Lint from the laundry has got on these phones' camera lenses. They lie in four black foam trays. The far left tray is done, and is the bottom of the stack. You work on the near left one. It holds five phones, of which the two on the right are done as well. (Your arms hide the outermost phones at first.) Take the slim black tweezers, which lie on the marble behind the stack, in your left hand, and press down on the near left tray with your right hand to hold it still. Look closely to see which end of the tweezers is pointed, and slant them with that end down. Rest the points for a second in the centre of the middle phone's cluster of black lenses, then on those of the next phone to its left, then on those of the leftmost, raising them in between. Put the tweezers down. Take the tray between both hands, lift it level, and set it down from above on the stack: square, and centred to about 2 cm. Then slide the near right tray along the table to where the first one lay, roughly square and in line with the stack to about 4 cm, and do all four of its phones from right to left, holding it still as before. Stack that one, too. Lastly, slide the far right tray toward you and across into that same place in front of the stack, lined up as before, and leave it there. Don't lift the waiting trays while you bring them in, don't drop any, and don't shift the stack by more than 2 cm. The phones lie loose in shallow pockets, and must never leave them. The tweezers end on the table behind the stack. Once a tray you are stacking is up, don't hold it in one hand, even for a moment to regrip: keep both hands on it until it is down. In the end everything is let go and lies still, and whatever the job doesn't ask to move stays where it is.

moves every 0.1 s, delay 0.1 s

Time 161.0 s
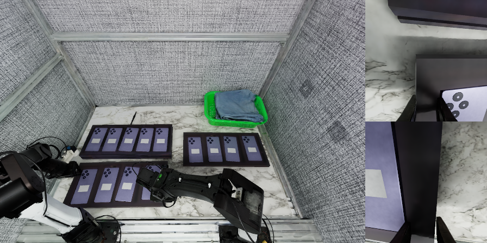C550 R476693298487599506599513501030 L368695324518597516598481505027

R500491498 L500482499
R500492498 L499483499
R500493498 L499483499
R500493498 L499483500
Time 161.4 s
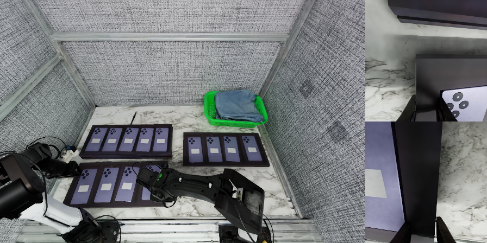C550 R477692298487599506599513501030 L368694324518597516598481506027

R500493498 L500485500
R501495498 L500491500
R501498498 L500498500
R501500498
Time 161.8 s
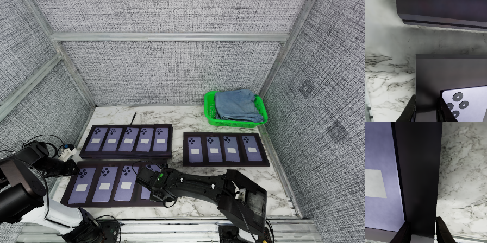C550 R476691297485599507599514502030 L368690324516597516598483506027

R501500498
R500500498
R500500498
R500501498
hold
R500501498
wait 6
R500497499 L499498501
R500494499 L500495501
R500488499 L500488501
R500481500 L499482501
R500475501 L499475502
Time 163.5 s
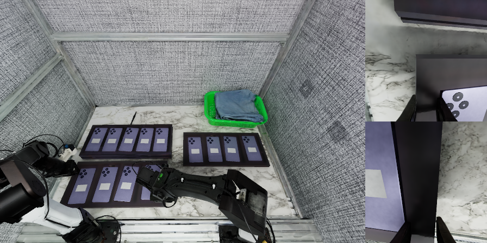C550 R477689297486599506599514501030 L368690324516598515598483506027

R500472501 L499471501
R500472506 L499469506
R500472511 L499469511
R500479523501499499490 L499477523
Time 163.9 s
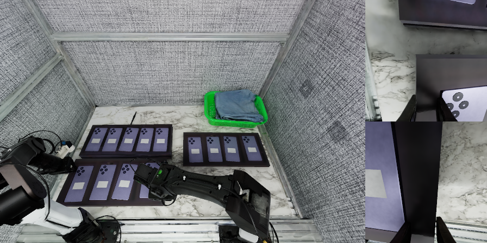C550 R476683297486599506599514501030 L368683325516598515598483505027

R501487533 L499486532
R501495540 L499495539
R499502544 L496501543501498501490
R498504545 L494501543
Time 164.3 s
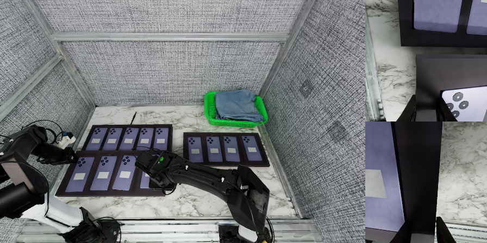C550 R477677306486599506599514500030 L369678334516598515598483504027

R497504545 L494499543502498502490
R496503545 L494498544502498502490
R496503545 L494498544502498502490
R496503545 L494498544502498502490
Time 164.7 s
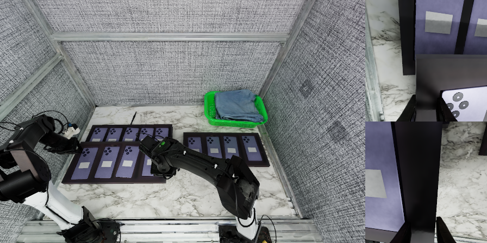C550 R476677320487599506599513500030 L369678348516597515598483505027

R497504544 L495499543502498502490
R497505544 L495498543502498502490
R498505543 L495498543
R498506543 L495498544
